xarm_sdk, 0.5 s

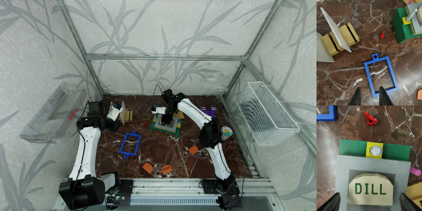R 390 17 131, 6 32 -95, 98 -19 0, 80. L 288 294 232, 51 -25 -82, -44 -90 0, 24. Camera -115 62 886, 64 -1 -77, 0 -100 1
right.set_servo_cartesian([389.6, 16.7, 130.7, -179.8, -19.1, 79.2])
right.set_gripper_position(721)
left.set_servo_cartesian([288.4, 293.8, 232.1, 179.9, -34.8, -26.2])
left.set_gripper_position(220)

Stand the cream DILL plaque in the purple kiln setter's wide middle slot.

right.set_servo_cartesian([389.8, 15.6, 121.0, -179.9, -19.1, 78.7])
right.set_gripper_position(719)
left.set_servo_cartesian([288.3, 293.9, 232.1, 179.9, -34.8, -26.2])
left.set_gripper_position(223)
